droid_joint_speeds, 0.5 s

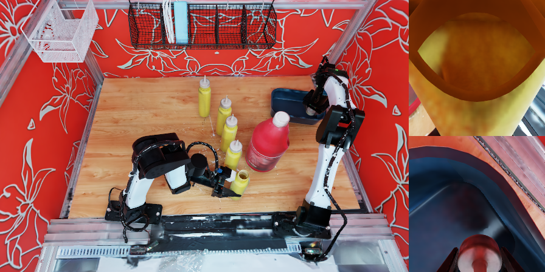R joints -10 146 135 -69 7 30, 513 -415 44, 14 -13 -98, -66 -75 1, 43. L joints -57 116 22 82 43 7, 103 -71 75, -19 -97 -13, -98 20 1, 49. Camera -165 44 871, 51 3 -86, 8 -100 1

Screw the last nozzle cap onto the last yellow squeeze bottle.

[0.14, -0.29, -0.17, -0.09, -0.07, -0.28, 0.59, 0.00, 0.00, 0.00, 0.00, 0.00, 0.00, 0.52]
